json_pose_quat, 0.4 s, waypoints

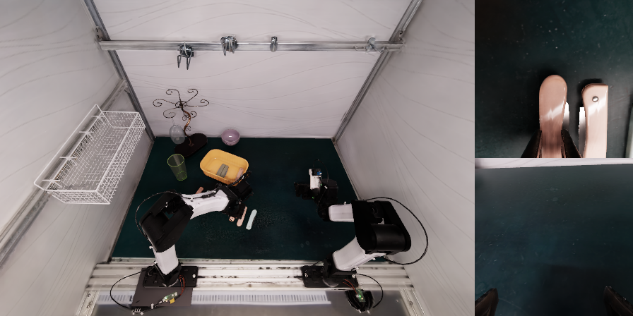R 386 -284 60, 85 17 -50, 14 -99 -10, 94. L 260 64 24, 24 -9 -97, -37 -93 -1, 19. Camera -121 56 872, 64 -1 -77, 0 -100 1
{"right": {"position": [0.386, -0.284, 0.060], "rotation": [0.079, -0.864, -0.034, -0.496], "gripper": 0.094}, "left": {"position": [0.260, 0.064, 0.024], "rotation": [0.021, 0.973, -0.189, 0.128], "gripper": 0.019}}

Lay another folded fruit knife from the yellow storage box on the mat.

{"right": {"position": [0.387, -0.284, 0.060]}, "left": {"gripper": 0.034}}
